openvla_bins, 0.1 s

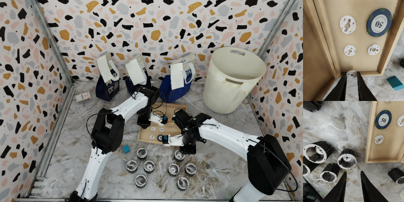R 154 227 846, -6 59 80, 12 -79 60, 34. L -36 130 964, -4 64 76, -13 75 -64, 24. Camera 868, 2 -63 -78

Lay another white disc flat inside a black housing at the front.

134 126 130 128 127 127 93 122 130 124 129 128 127 36
